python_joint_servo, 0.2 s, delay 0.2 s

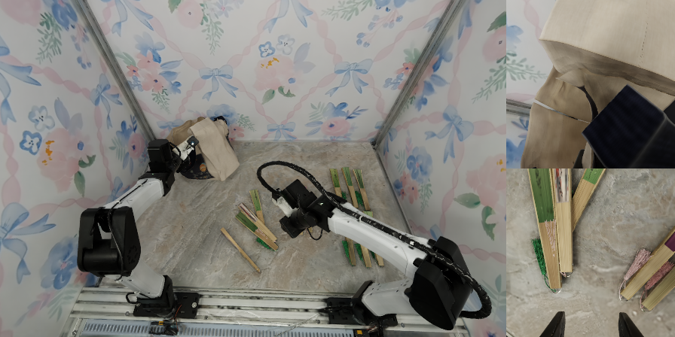R joints 42 82 60 -47 0 2, 236 -90 129, 26 24 -93, 66 -75 -1, 41. L joints 3 94 61 11 -2 53, 500 328 215, 92 6 -39, -27 -62 -74, 6. Camera -94 2 850, 62 4 -78, 3 -100 -3
right.servo_j([0.739, 1.430, 1.051, -0.824, 0.000, 0.028])
right.gripper.move(0.041)
left.servo_j([0.045, 1.643, 1.066, 0.188, -0.036, 0.923])
left.gripper.move(0.006)

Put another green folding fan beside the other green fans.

right.servo_j([0.954, 1.466, 1.007, -0.789, 0.043, 0.123])
right.gripper.move(0.040)
left.gripper.move(0.000)
